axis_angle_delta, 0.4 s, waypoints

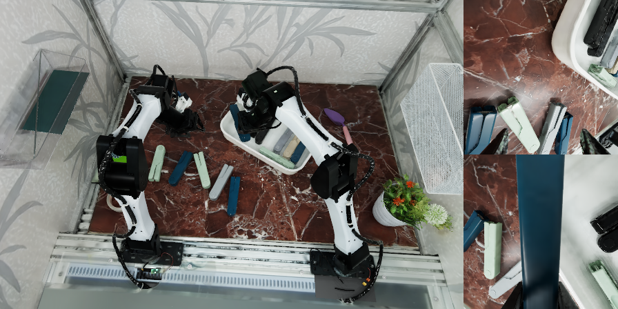R 391 29 157, 13 37 -92, 40 -87 -29, 25. L 388 199 130, 11 -54 -84, 1 -84 54, 64. Camera -134 45 950, 47 2 -88, 6 -100 1

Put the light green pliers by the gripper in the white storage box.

right position: 2.5 -2.1 -5.2; rotation: -0.40 -0.30 0.86 39.0; gripper: 1.4
left position: -2.7 13.3 -3.6; rotation: 0.99 -0.13 -0.03 32.9; gripper: 6.5
